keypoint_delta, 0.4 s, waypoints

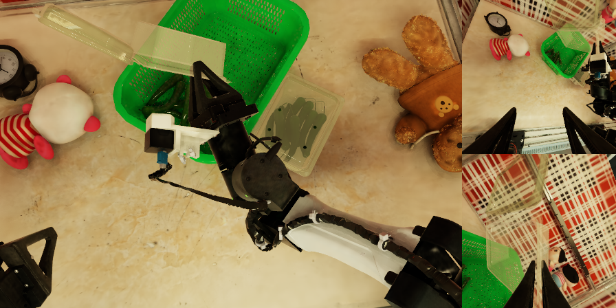R -47 494 263, -39 -22 89, 48 -88 0, 12. L -243 450 19, 12 76 65, 93 -31 20, 72. Camera 749, 0 96 28, 100 0 0

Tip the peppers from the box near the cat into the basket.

R481480451511511506514525512 L500500500500500500500500500
